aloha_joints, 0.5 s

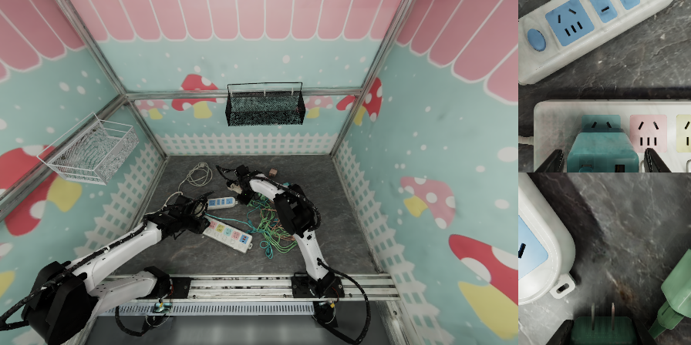R joints 36 130 102 -46 -8 -25, 389 6 19, 13 26 -96, 88 -47 -1, 40. L joints -25 69 38 -33 1 0, 248 192 62, 39 -18 -90, -41 -91 1, 56. Camera -58 -76 795, 63 0 -77, -1 -100 0
[-0.435, 1.213, 0.659, -0.570, 0.015, 0.001, 0.60, 0.631, 2.269, 1.776, -0.809, -0.140, -0.444, 0.43]

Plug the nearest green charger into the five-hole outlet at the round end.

[-0.444, 1.114, 0.800, -0.800, 0.005, -0.010, 0.60, 0.595, 2.070, 1.461, -0.419, -0.261, -0.405, 0.00]
